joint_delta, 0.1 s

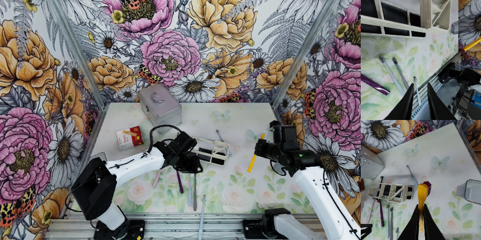R joints 5 56 54 -47 -1 20, 273 -279 218, 65 7 -75, -18 -95 -24, 9. L joints -47 91 62 -30 23 -37, 210 -23 132, 3 -62 -79, -29 -76 58, 26. Camera -140 55 883, 65 0 -76, 0 -100 0

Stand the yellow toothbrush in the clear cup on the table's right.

R462480482566608468491 L470564577346393442498
